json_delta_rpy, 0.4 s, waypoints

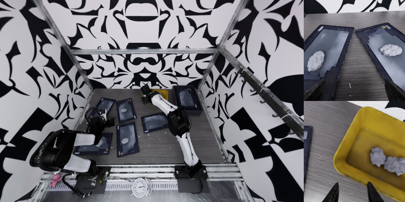R 521 -22 93, 55 14 -82, 33 -94 7, 45. L 374 295 52, 88 -3 -47, -4 -100 -2, 94. Camera -49 -55 801, 62 -1 -78, -1 -100 1

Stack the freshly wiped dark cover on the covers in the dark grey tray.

{"right": {"position": {"x": -78.5, "y": 4.2, "z": -10.7}, "rotation": {"roll": -7.3, "pitch": 10.8, "yaw": -5.0}, "grip": 0.37}, "left": {"position": {"x": 0.0, "y": -0.1, "z": 0.1}, "rotation": {"roll": 0.0, "pitch": 0.0, "yaw": -0.1}}}
